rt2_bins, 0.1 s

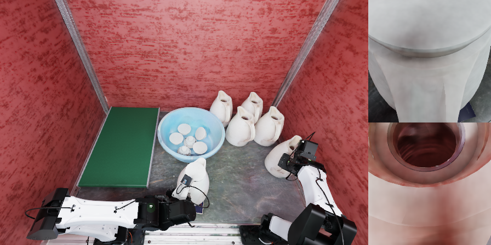R 267 -459 140, 48 -32 -82, -56 -83 0, 24. L 124 36 159, 66 -41 -63, -54 -84 -1, 24. Camera -125 66 867, 67 -3 -74, -2 -100 3

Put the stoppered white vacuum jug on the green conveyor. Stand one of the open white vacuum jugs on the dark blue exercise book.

0 128 128 128 128 128 128 255 128 128 129 129 128 128 255
